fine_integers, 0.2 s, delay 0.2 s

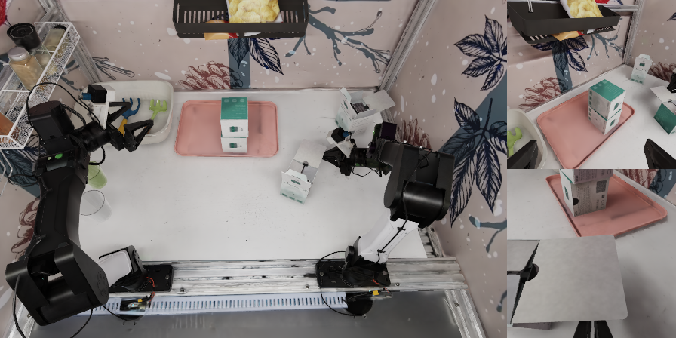R 351 -262 93, 41 76 -51, 89 -46 2, 1. L 331 262 319, 71 -68 -18, -68 -73 2, 88. Camera -172 -15 867, 53 -2 -85, -2 -100 1
35087,-26246,9333,-20122,-12351,-11670,135,33057,26221,31921,19630,-7544,16124,8825

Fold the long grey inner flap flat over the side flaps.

30736,-22634,13140,-20004,-11708,-11606,168,33056,26213,31946,19601,-7566,16123,8896
